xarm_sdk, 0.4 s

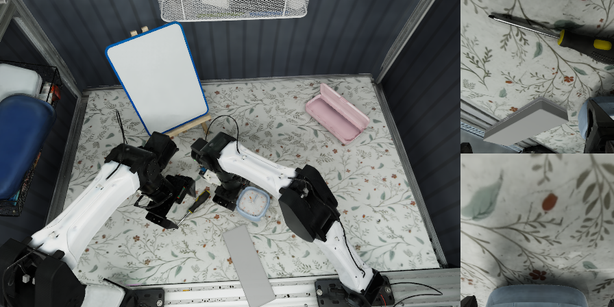R 282 -14 31, -13 -22 -97, 85 -52 0, 88. L 217 139 125, -20 -34 -92, 87 -49 -1, 88. Camera 19 10 836, 45 0 -89, -5 -100 -2
right.set_servo_cartesian([282.3, -14.1, 30.6, 179.8, 14.9, 58.3])
right.set_gripper_position(845)
left.set_servo_cartesian([217.4, 139.2, 125.4, -179.5, 23.1, 61.0])
left.set_gripper_position(847)

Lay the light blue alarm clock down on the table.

right.set_servo_cartesian([273.2, -23.1, 23.4, 180.3, 16.6, 58.5])
right.set_gripper_position(850)
left.set_servo_cartesian([217.3, 139.2, 125.4, -179.5, 23.1, 61.0])
left.set_gripper_position(850)
